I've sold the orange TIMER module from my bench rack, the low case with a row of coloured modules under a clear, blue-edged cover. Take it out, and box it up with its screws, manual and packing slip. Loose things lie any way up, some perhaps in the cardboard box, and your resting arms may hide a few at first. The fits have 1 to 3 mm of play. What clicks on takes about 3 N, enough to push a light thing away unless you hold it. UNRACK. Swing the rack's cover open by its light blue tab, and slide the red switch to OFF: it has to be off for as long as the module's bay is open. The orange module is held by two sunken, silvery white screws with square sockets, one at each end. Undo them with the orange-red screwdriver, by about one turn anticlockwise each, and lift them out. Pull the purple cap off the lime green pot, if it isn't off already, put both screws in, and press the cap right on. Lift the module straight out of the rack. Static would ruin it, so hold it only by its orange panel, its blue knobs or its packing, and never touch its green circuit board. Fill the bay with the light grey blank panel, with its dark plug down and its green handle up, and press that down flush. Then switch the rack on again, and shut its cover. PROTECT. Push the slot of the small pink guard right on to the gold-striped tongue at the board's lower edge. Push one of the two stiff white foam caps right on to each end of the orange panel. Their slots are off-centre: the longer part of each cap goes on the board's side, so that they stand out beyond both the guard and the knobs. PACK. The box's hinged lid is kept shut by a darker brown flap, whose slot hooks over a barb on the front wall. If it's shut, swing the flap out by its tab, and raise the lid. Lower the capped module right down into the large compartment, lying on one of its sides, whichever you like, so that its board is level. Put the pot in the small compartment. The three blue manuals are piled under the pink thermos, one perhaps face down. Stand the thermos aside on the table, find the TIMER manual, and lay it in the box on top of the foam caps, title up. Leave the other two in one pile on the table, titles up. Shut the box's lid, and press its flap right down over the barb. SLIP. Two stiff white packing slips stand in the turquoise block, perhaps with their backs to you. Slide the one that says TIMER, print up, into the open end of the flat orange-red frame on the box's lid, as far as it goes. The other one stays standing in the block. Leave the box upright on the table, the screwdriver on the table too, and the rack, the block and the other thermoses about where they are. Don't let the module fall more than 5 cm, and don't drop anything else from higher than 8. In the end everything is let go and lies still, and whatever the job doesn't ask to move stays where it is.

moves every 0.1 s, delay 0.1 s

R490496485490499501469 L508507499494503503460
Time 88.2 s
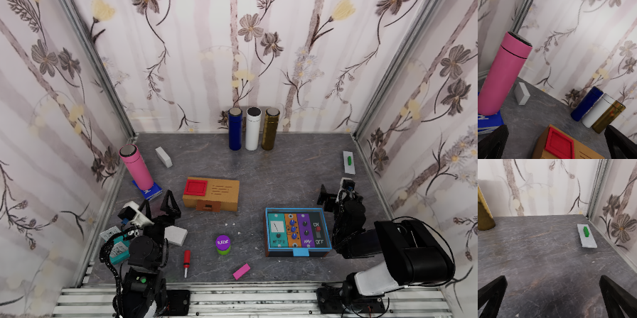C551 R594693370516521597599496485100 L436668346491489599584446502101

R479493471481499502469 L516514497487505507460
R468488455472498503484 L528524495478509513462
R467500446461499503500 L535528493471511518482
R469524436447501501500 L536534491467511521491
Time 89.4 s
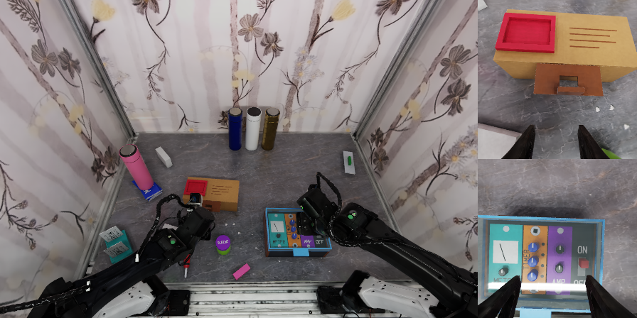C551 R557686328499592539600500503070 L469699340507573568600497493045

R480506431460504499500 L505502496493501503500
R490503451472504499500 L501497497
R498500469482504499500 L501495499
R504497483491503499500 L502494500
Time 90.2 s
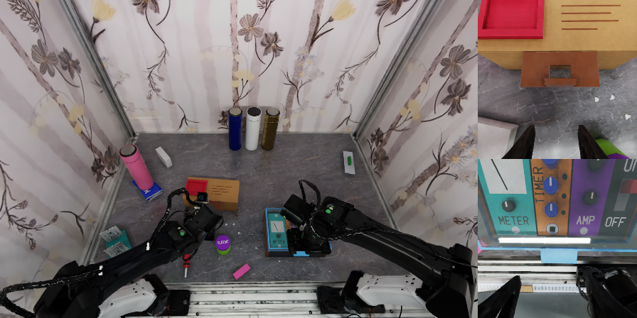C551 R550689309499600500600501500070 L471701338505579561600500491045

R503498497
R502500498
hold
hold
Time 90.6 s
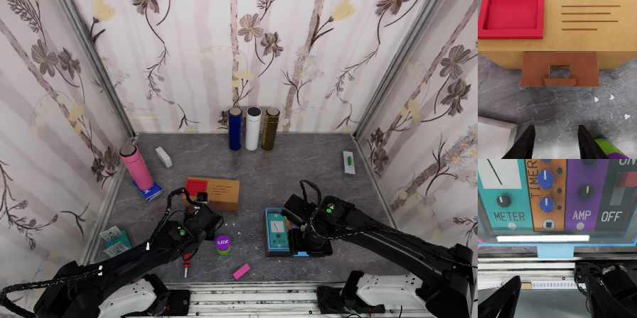C551 R551688308500600499600500500070 L471701338505580560600500491045

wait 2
L501503504502500500500
L502506507503500500500
L503512514505499500500
L503518519507499500500
L501523521506499501500
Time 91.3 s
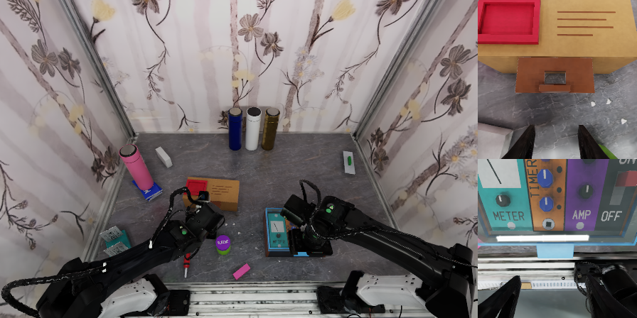C551 R551688308501600498600499500070 L473702340506578562600499491045

L500521523506499501500
L500511526505499500500
L500504525505500500500
L499486519504501500500
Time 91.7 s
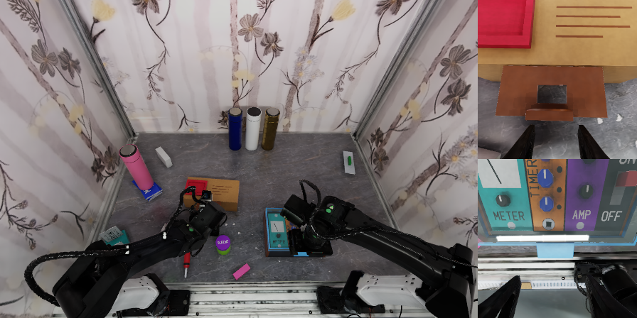C551 R551688308501600498600499500070 L473708346504577564600500493045

L502471515503502499500
L503459514503502499500
L500458511
L496463511
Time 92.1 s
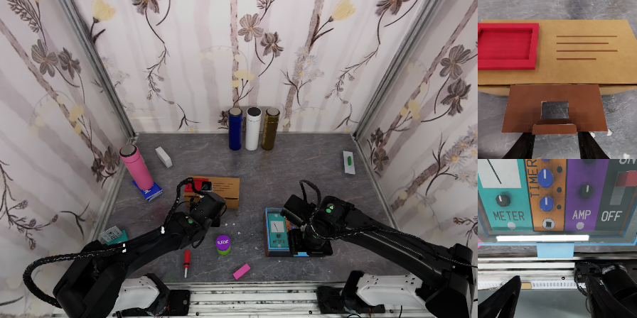C551 R551688308501600498600499500070 L475699352506574567600498493045

L495468511498501503500
L495471514498501503500
L496473517497502503500
L496478521497502504500
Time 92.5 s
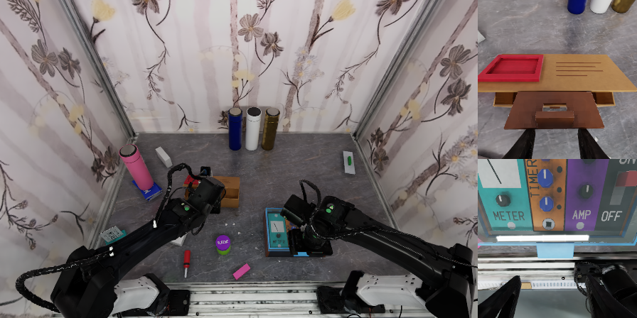C551 R551688308501600498600499500070 L475685357506572569600497494045

L497481524497502504500
L499484527497502503500
L499485529497503503500
L500488532497503502500
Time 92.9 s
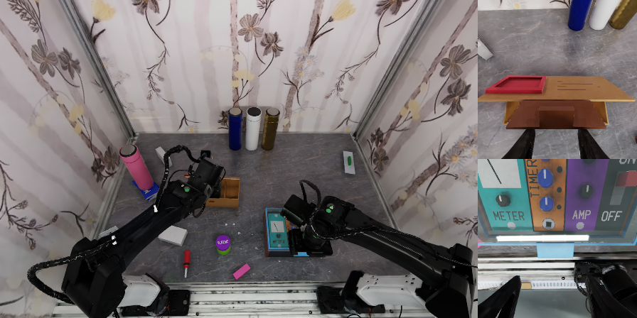C551 R551688308501600498600499500070 L475676366505572569600498495045

L500490534498503502500
L501494536498503502500
L501497537498503502500
L502501538498503502500
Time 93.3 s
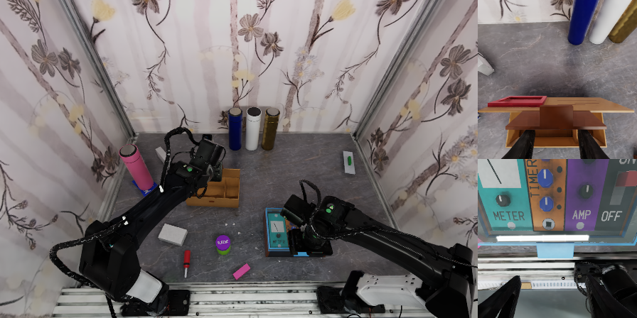C551 R551688308501600498600499500070 L476671380505573569600498494045

L502503539498503502500
L501507539498502502500
L501510539498502501500
L499505525498502501500
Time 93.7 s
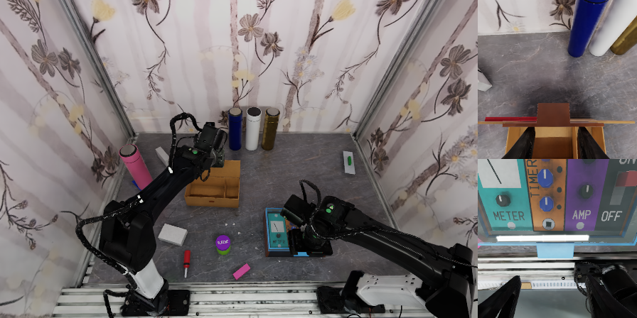C551 R551688308501600498600499500070 L477671391505573568600499494045

L499499511498503501500
L498492497499503501500
L498489492
L497492492
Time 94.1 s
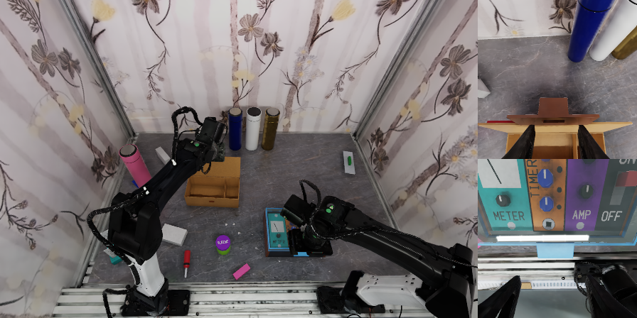C551 R551688308501600498600499500070 L477670395505574567600499494045

L497491494
L498490497
L498491498
L499491499
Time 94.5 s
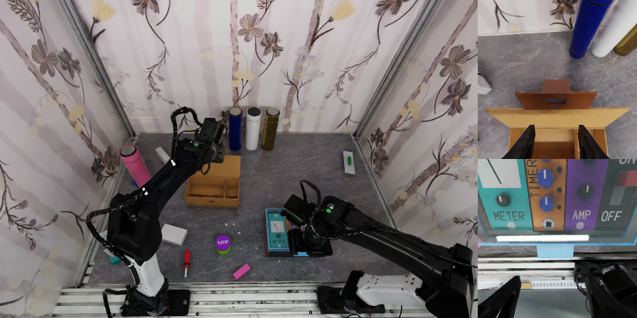C551 R551688308501600499600499500070 L477671394504575566600500494045

L498491499
L499492499
L500495499
hold
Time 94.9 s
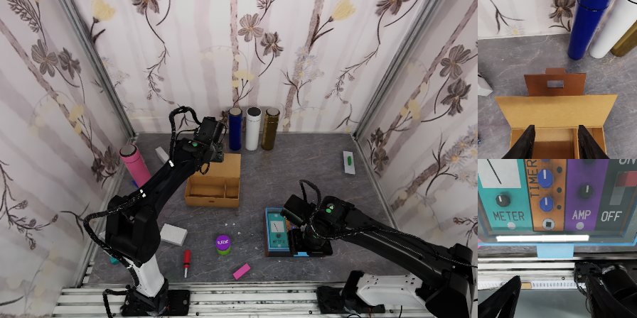C551 R551688308501600499600499500070 L477668393505574567600500492045

L500502501
L500503501
L499503501
L499502501
L499502501
L499502501
L499502501
L500502501
L500502501
L500502501
L500502501
L500502500
L500503500
L500503500
L500503500
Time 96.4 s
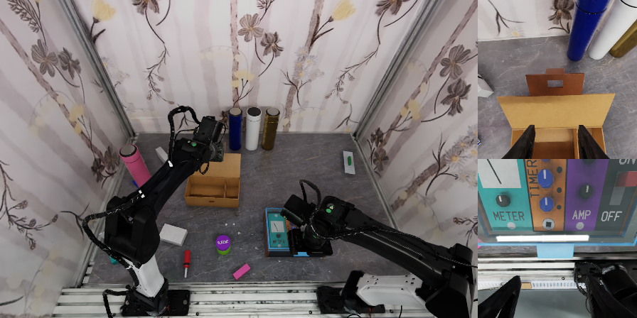C551 R551688308501600499600499500070 L477668394506574567600500492045

L500502500
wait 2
R500503503
R500506506500501500500
R500513508
R500519509
R502518507
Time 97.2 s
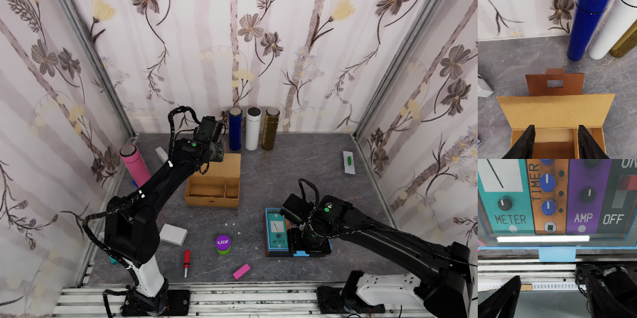C551 R550690309500600499600500500070 L477668393506574567600500492045

R503519503
R502517502
R503517500
R503516500
